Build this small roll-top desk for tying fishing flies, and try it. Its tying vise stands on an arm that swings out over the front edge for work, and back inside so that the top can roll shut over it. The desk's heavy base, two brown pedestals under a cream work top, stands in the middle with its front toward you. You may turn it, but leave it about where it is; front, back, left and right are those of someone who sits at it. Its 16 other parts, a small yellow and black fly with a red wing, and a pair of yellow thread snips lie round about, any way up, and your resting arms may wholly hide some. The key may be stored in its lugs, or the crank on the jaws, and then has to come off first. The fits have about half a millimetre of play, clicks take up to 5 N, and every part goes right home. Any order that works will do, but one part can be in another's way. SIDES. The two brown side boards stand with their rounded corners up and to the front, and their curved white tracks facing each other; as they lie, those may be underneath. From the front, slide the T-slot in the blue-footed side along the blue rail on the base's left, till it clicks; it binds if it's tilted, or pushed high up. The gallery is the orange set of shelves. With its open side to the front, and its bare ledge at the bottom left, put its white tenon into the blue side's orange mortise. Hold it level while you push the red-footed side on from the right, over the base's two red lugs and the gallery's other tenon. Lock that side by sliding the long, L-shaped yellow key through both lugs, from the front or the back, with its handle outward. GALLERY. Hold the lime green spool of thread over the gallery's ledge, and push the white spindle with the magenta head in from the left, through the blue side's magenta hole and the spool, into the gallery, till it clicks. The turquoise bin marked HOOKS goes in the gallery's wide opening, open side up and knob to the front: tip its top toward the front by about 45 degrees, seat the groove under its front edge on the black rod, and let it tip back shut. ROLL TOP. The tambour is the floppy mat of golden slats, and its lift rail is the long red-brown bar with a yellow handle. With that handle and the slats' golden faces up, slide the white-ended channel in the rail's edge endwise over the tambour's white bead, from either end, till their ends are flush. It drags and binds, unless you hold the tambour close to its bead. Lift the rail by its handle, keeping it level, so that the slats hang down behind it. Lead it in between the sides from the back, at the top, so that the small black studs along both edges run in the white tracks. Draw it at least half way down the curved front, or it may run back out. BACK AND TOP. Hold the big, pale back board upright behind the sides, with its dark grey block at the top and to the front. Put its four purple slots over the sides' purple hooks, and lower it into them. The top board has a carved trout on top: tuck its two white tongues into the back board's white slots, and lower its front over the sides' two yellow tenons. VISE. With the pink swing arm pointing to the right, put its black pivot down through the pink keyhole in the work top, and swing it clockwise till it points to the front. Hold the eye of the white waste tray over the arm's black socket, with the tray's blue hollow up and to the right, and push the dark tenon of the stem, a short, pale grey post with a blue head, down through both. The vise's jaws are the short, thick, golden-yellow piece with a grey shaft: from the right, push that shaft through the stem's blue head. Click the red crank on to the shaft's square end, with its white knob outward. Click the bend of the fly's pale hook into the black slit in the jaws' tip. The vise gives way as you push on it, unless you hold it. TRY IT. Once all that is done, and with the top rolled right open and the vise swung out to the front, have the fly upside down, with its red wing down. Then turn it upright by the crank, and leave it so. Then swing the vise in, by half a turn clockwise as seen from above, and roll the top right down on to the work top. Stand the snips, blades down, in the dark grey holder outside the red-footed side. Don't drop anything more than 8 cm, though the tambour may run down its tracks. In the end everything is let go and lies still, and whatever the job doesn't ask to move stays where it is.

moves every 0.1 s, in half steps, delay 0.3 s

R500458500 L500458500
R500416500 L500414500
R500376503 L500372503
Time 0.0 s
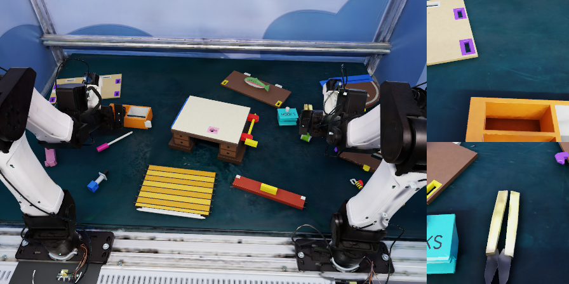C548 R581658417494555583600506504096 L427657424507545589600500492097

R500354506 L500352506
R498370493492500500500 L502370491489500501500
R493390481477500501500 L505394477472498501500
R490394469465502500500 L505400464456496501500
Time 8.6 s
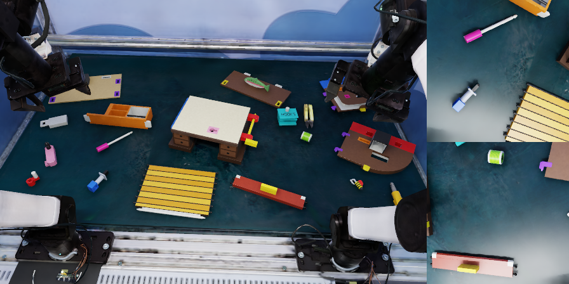C548 R574609371490591540593523470096 L430609374508592539595482524097

R477502484499474489500 L526502483501526511500
R469504483499470489500 L530504481501528511500
R481502488501480490500 L519504488500520508500
R488502489501484490500 L512502489500516508500
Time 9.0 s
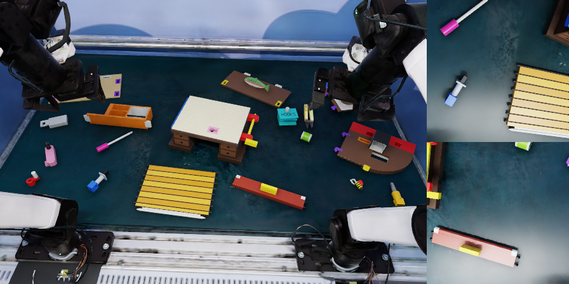C548 R566609369486592536597519489096 L437610372512592537599485505097

R492502490501486490500 L511502491502514507500
R491502489501486493500 L515502489502516507500
R490502491501486493500 L512502489502514507500
R490502491501486493500 L511500491502512507500
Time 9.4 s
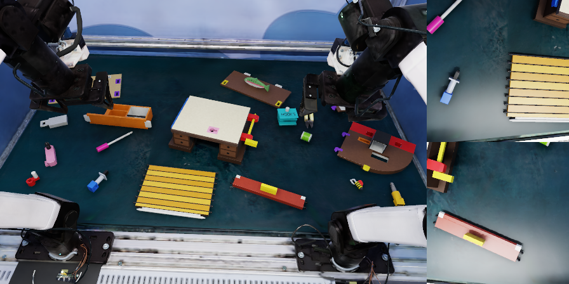C548 R562610367484592534599517501096 L442610369514592535599488493097

R490502491501486493500 L510502492502512507500
R492502490501488493500 L510502492502512507500
R497502494501492493500 L504500496500508506500
R503502497501496493500 L501500499500504506500
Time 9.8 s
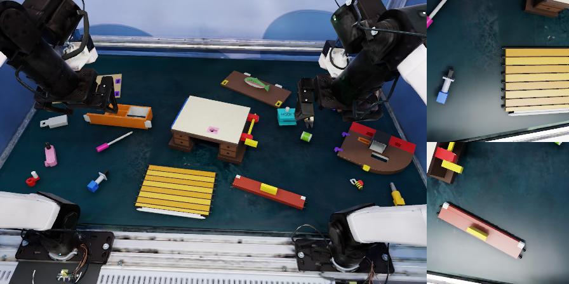C548 R559610365482593533598516509096 L445610368516593534598489484097

R506502500501498493500
R506502500501500493500
R506502500
R504502501 L497498503
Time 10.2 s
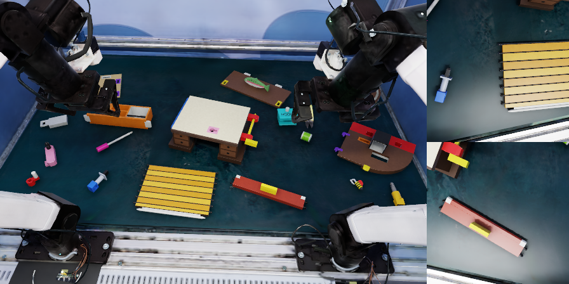C548 R557610364481593532598515513096 L446610367517593533598490480097

R504502501 L497498503
L499498504
hold
L500496503
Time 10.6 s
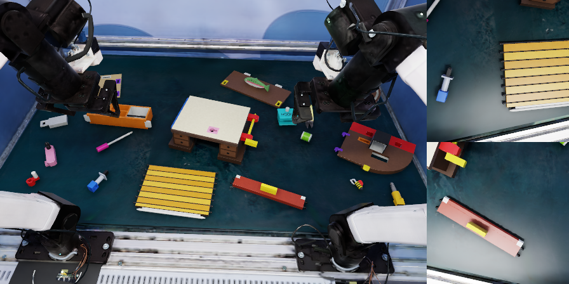C548 R558610364483593533598513514096 L446610366516593533598491480097

L501496501
L501496501
hold
hold
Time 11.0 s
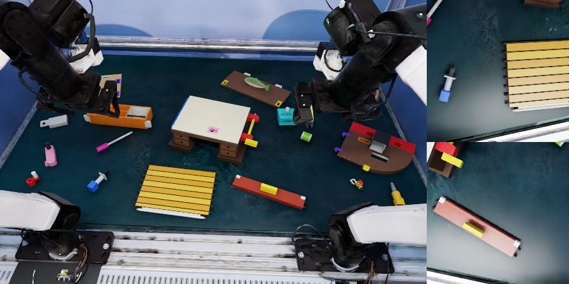C548 R558610364484593533598512514096 L445611367514593533598492480097

hold
R501522496499494510460 L512522516499506489460
R504544493498490517460 L523546531499512480460
R504556490498486523460 L533566544497518473460
R484548518504478528460 L543570547497522468460
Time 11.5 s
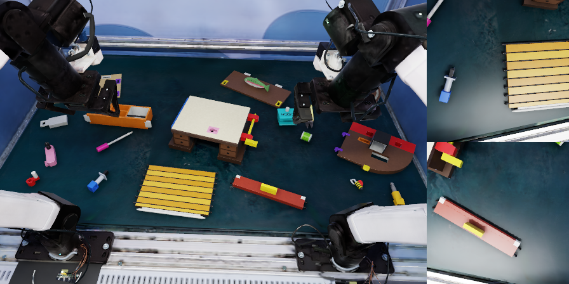C548 R558611364485593532598512514077 L446610367515593534598492479079

R464546546509472532460 L551562551501526463460
R455546567510470533472 L554562554502528462471
R459532560511474526488 L546544542504524469487
R461526564513476528500 L546542542505524467500
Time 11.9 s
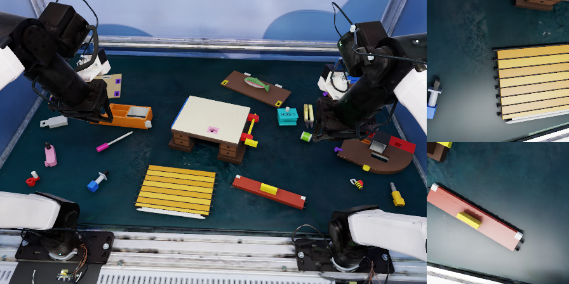C548 R561621362477594527597520513020 L448621372524593529596482477021

R461528570514478529500 L546544544505524467500
R461536576514478532500 L546560547502524464500
R466528561511480526500 L539548538503520470500
R465526563514480526500 L539544538504522469500
